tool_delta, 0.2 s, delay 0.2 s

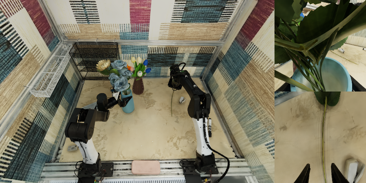R 302 796 682, 16 91 38, 92 1 -40, 37. L -71 695 536, 81 0 58, 58 -2 -81, 77. Camera 884, 0 78 62, 100 0 0

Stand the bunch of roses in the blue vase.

R517505553503498500485 L500500500500500500458
